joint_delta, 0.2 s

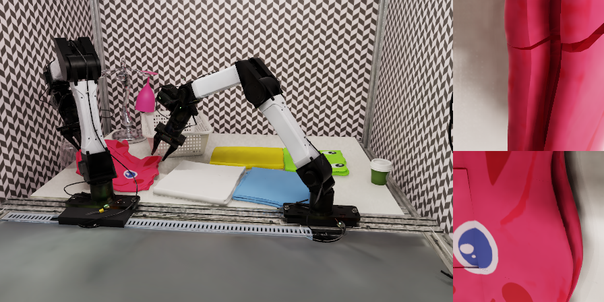R joints 61 130 108 -41 -16 63, 223 197 86, -4 51 -86, 3 -86 -52, 31. L joints 41 98 73 -78 9 57, 203 448 104, -8 -28 -96, -24 -93 29, 15. Camera -955 -148 541, 93 10 -34, 10 -99 0

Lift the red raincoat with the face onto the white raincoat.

R496516500514494488499 L501501502503501500485
